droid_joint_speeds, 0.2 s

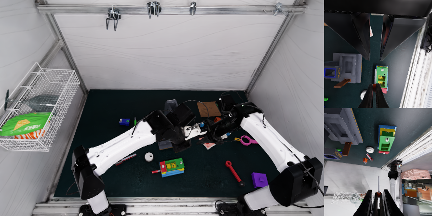R joints 17 86 81 -75 -43 96, 239 -110 227, -8 69 -72, -97 -22 -10, 18. L joints -57 98 100 -62 5 19, 221 -52 239, 19 -45 -87, -97 -24 -9, 7. Camera -121 56 877, 64 -1 -77, -1 -100 1

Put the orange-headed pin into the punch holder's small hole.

[-0.01, 0.03, 0.01, -0.02, -0.01, -0.04, 0.80, 0.00, -0.02, 0.00, 0.00, 0.00, 0.00, 1.00]
